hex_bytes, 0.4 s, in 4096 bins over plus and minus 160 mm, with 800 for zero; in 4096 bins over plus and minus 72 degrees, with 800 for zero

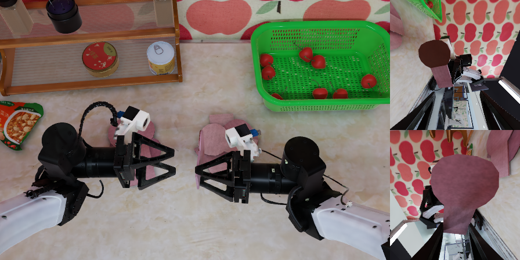R 14 659 257, -99 9 8, 8 99 -11, 43. L -52 627 272, 100 0 0, 0 -100 1, 78. Camera 848, 0 88 48, 100 0 0

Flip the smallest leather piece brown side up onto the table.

8128087F6802805806A818008008008008008002C3
